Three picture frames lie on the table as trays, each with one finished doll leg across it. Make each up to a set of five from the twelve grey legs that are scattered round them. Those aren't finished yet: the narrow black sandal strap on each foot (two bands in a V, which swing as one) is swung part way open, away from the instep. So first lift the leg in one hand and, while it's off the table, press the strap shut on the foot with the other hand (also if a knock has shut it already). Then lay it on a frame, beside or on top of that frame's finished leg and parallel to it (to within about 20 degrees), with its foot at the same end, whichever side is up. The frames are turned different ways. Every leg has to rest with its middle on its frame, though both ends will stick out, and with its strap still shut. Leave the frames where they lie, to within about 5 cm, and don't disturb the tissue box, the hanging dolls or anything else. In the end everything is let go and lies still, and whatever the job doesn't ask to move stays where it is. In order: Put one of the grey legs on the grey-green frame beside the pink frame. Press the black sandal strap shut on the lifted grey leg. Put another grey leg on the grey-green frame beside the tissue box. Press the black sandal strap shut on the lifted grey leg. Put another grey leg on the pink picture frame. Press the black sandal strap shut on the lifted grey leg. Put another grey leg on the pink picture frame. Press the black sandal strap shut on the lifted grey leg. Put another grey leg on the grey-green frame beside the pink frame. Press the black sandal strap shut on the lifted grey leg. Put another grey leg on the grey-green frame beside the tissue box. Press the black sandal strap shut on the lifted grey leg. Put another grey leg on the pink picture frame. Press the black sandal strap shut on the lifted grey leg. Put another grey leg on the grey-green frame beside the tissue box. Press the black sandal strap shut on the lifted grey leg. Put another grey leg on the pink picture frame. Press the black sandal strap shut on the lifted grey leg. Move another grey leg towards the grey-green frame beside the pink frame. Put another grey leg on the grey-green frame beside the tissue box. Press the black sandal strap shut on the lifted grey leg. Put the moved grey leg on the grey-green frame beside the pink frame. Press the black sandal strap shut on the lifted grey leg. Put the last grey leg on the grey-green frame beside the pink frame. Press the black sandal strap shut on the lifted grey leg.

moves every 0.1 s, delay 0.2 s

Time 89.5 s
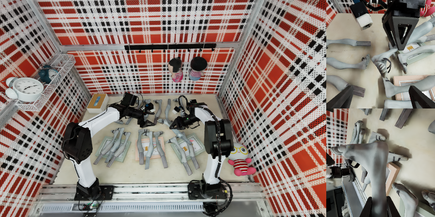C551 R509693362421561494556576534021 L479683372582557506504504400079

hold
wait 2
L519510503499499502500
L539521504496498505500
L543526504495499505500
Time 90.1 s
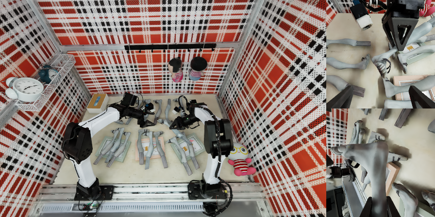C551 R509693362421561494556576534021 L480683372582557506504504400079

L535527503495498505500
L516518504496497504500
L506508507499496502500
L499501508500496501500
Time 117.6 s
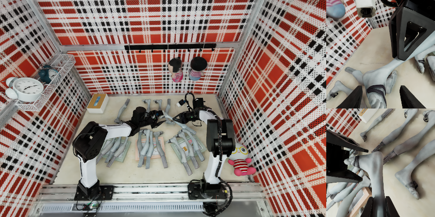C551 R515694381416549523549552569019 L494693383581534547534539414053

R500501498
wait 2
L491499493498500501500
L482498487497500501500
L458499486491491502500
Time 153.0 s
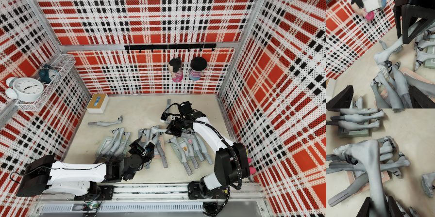C551 R502684352434573516527503596027 L473680331536525590571556457079

R497490498500499503490 L502496501501501496500
R498493500 L501498501
R498495501
R499496502
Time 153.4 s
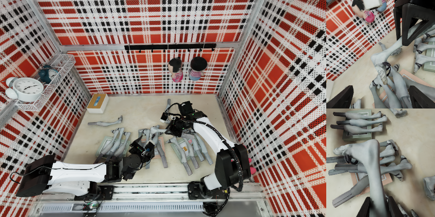C551 R501682350431571514525505597027 L473679331537523590572553456079

R499497502
R499499502
hold
hold
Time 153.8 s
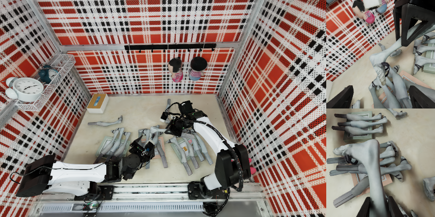C551 R501681351431570515525504597027 L473679331538522590573553456079

hold
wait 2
L509502518500500502500
L518502537501500502500
L519502542501499502500
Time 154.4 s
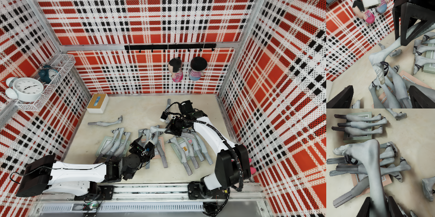C551 R501680351430570515525504597027 L473679332538522590573553456079

L520495534502500499500
L516487519503502496500
L512487512503501496500
L509488504502501496500
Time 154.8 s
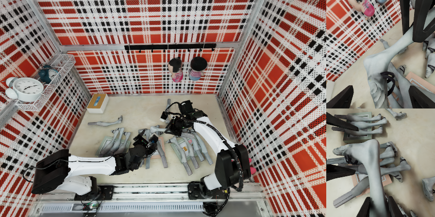C551 R501680351430570515525504597027 L476684344533526591570557458079

L507489499501501496500
L507489499501501496460
L507489499501501496460
L506489500501501496460
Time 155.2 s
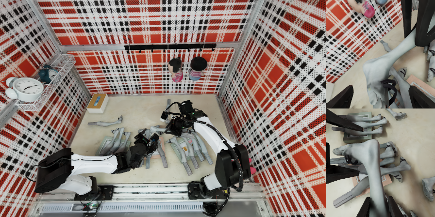C551 R501680351430570515525504597027 L476684345533525591570558458061

L506489500501501496479
L506489499501501496488
L507489499501501496500
L506490500501501497500
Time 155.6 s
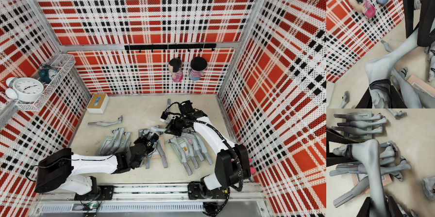C551 R501681351431571515526504597027 L476684345532525591571558459021

L505490501501501497500
L505490501501501496533
L505490500501501496533
L503493500501500497519
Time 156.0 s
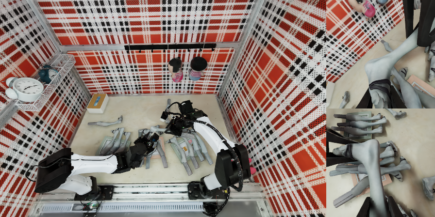C551 R501680351431571515526504597027 L477683345533525591571557459034

L498501499
L496505499
L496505499
L496505499
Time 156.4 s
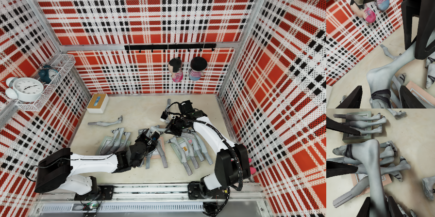C551 R501681351431571515526504597027 L479681345535523591572555458053

L496505499
L496505499
L496505499
L497504500
L498503500
L499502500
hold
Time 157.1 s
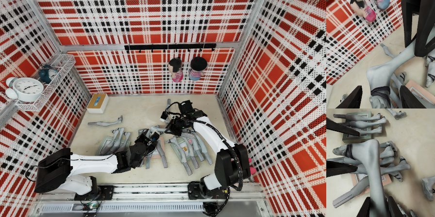C551 R501681351431571515526504597027 L478681345534523591572555459053

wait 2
L488505491499496503500
L477508482498493506500
L474505462497496509494
L475501448497500511494
R510500507503509499490 L482503455496505521500
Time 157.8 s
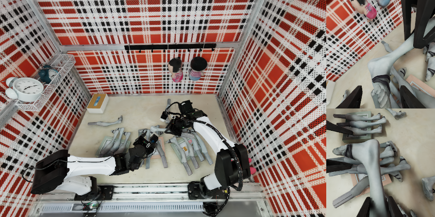C551 R501681351431571515526504597027 L474682339531525592571557460051

R520501515505519498490 L486509469495507531500
R540505513507533497490 L486517508491505542500
R558506510508544496490 L487516534487504547500
R572506507511553496490 L481522556481504548500
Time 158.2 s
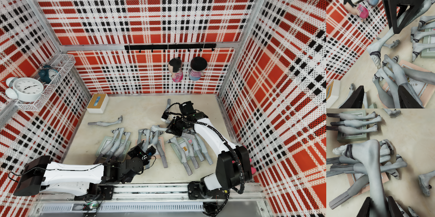C551 R506682353435571526537500593027 L470680327533535588556568452048

R579504509514557497490 L476531562476507547500
R575507510515555498490 L467539557471511541500
R571511511516551500490 L464540553467513535500
R555518510514540501490 L459537546465515527500
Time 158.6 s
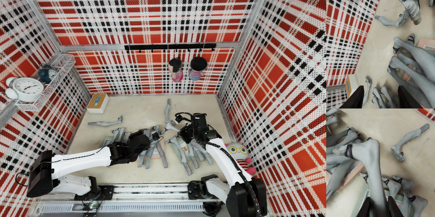C551 R527686350461570561577489562027 L462682350509559580529576441048

R543523508513531502490 L458534543465516520500
R526527508509520501490 L452533536465517513500
R515529507507513501490 L449532531465517507500
R509524508506508501490 L445529525466517500500
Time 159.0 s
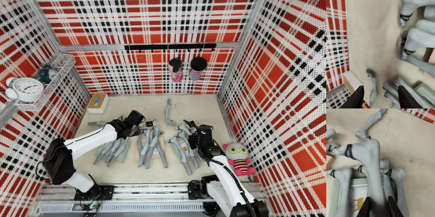C551 R541697348484566574593484534027 L445689369496581559511559420048

R506521507505505501490 L443527521468516495500
R504513507504504500490 L441523516472515489500
R504509506504503500490 L441520513475514485500
R503502506504503500490 L443518511481512482500
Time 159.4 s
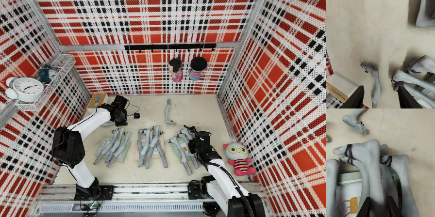C551 R542707347487567573594485531027 L422695383498594534508534406048

R503500505504503500490 L446517512486510481500
R503498505504503500490 L454524509491507482500
R503498505504503500490 L461530509494505484500
R503499504503503500490 L482538503495505488500
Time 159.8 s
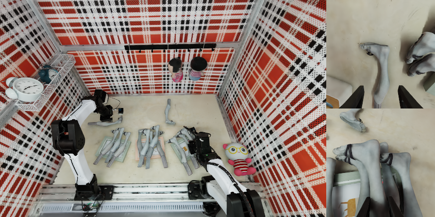C551 R542708348488566574594484530027 L398700391511597523511522403048

R503500503502503500490 L498542503496505490500
R503499503 L509539502497505492500
R502499502 L513538499496505493500
L512533497496504494500
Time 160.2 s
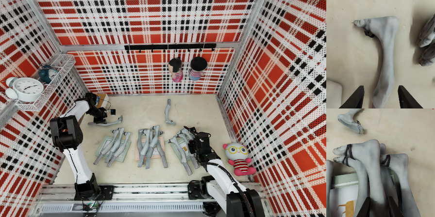C551 R543708349489565575595484528026 L390710392517596520512518402048

L511528496496504494500
L510520496496504494500
L509515497497503495500
L509513496496503495500
